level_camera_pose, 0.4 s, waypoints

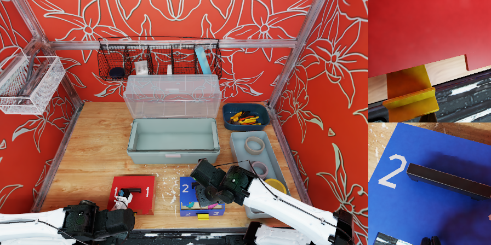R 67 724 267, -22 95 24, 95 15 29, 0. L -210 797 190, 24 93 26, 96 -20 -20, 0. Camera 877, -1 76 64, 100 1 0
R517681317478595524595515529000 L448699297524593526596480480000

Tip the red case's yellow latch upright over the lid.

R517685305477592531595515526000 L446698303523594525596483476000
